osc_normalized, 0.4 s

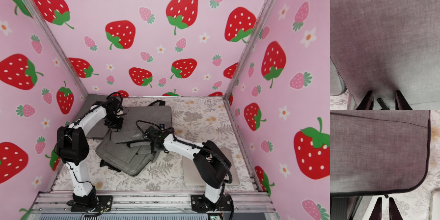R 293 -66 67, 41 -4 -91, 2 -100 6, 13. L 410 235 82, 10 -3 -100, -16 -99 1, 29. Camera -92 -88 879, 63 1 -78, 0 -100 -2

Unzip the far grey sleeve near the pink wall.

[-0.002, -0.099, 0.002, -0.011, 0.011, 0.000, 0.84, 0.000, 0.000, 0.000, -0.004, 0.000, -0.001, 0.36]
